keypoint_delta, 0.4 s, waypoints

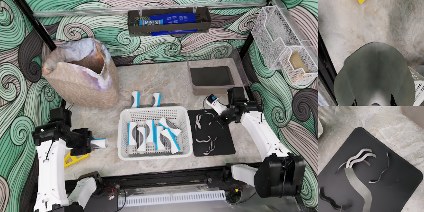R 273 798 370, -17 94 29, 76 -6 65, 13. L -299 737 227, 20 97 16, -8 -15 99, 40. Camera 919, -1 87 49, 100 2 0

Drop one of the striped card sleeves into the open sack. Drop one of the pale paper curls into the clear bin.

R500491499510498510490500494 L499494497502498500500499509
